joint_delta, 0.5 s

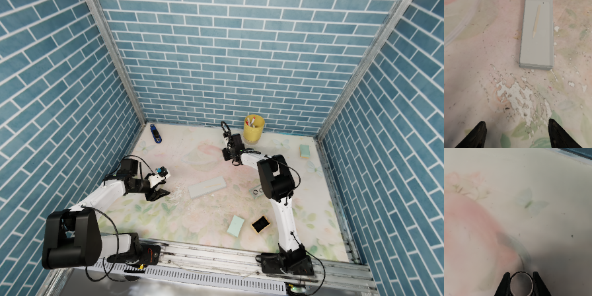R joints 24 133 93 -4 -2 -2, 541 -49 27, 64 32 -70, 46 -89 1, 22. L joints 7 73 38 -33 41 58, 260 227 89, 34 -61 -71, -86 -51 2, 60. Camera -122 -42 861, 64 2 -77, 5 -100 2

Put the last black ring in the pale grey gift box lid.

R500476531498498502496 L500500500500500500499
